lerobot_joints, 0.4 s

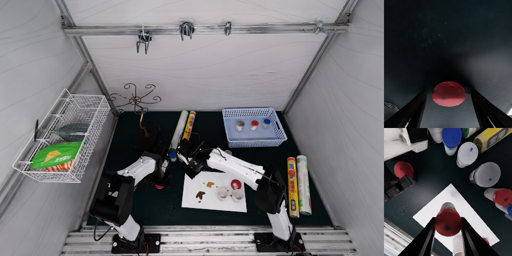R joints 53 121 108 -63 3 9, 284 65 109, 18 17 -97, 69 -73 0, 42. L joints -16 96 54 -48 0 0, 262 230 13, 0 0 -100, -27 -96 0, 81. Camera -83 62 905, 62 0 -78, -1 -100 -1
{"right_j1.pos": 53.1, "right_j2.pos": 120.8, "right_j3.pos": 108.0, "right_j4.pos": -63.2, "right_j5.pos": 2.5, "right_j6.pos": 9.4, "right_grip.pos": 44, "left_j1.pos": -16.2, "left_j2.pos": 95.7, "left_j3.pos": 54.3, "left_j4.pos": -47.7, "left_j5.pos": -0.2, "left_j6.pos": -0.3, "left_grip.pos": 87}

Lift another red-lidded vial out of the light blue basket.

{"right_j1.pos": 53.3, "right_j2.pos": 121.6, "right_j3.pos": 98.3, "right_j4.pos": -51.2, "right_j5.pos": 3.2, "right_j6.pos": 10.0, "right_grip.pos": 33, "left_j1.pos": -16.2, "left_j2.pos": 95.7, "left_j3.pos": 54.3, "left_j4.pos": -47.6, "left_j5.pos": -0.2, "left_j6.pos": -0.3, "left_grip.pos": 87}
